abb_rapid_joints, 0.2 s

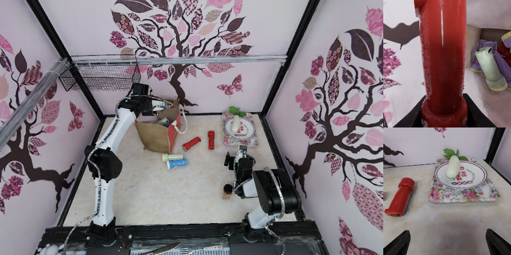R joints 4 92 13 59 9 5, 360 -306 89, 94 -9 -34, -10 -99 -3, 93. L joints -17 129 134 -47 -1 80, 580 136 264, 73 -19 -66, -67 2 -74, 44. Camera -128 -59 913, 64 0 -77, -2 -100 -1
T_ROB_R: MoveAbsJ [3.6,91.8,12.9,59.1,8.7,5.2], vmax, fine, tool0;
T_ROB_R: g_MoveTo 93.4;
T_ROB_L: MoveAbsJ [-17.2,129.2,134.3,-46.8,-0.9,80.0], vmax, fine, tool0;
T_ROB_L: g_MoveTo 44.3;

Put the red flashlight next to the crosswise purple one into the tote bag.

T_ROB_L: MoveAbsJ [-15.7,138.0,137.8,-50.1,2.4,87.1], vmax, fine, tool0;
T_ROB_L: g_MoveTo 0.0;
